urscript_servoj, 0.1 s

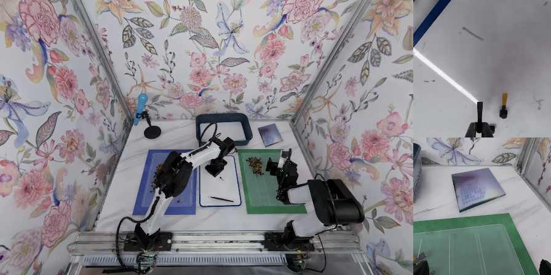R joints 2 89 14 57 14 -1, 364 -334 89, 93 -21 -30, -20 -98 9, 94. L joints -44 129 105 -66 1 -90, 314 7 40, 1 0 -100, 72 -69 1, 6. Camera -138 65 873, 64 -1 -76, 0 -100 1
servoj([0.0307, 1.5507, 0.2463, 0.9918, 0.2480, -0.0207]) # right
rq_move(0) # right
servoj([-0.7709, 2.2495, 1.8283, -1.1517, 0.0133, -1.5656]) # left
rq_move(239) # left

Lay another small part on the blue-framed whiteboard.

servoj([-0.7758, 2.2632, 1.8043, -1.1231, 0.0180, -1.5808]) # left
rq_move(250) # left
